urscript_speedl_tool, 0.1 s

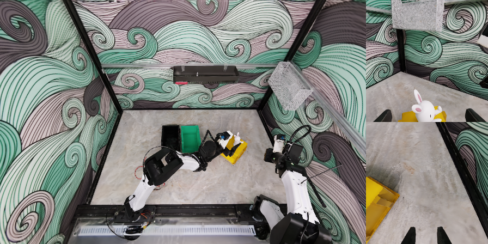R 468 723 396, 18 68 71, 97 1 -25, 24. L 269 678 450, 84 -7 53, 54 0 -84, 79. Camera 880, 0 76 64, 100 0 0

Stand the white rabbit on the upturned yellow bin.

speedl(in_tool([0.000, 0.000, 0.000, 0.00, 0.00, 0.00]), a=5) # right
rq_move(190) # right
speedl(in_tool([0.012, -0.003, -0.033, 0.00, -0.04, -0.01]), a=5) # left
rq_move(34) # left
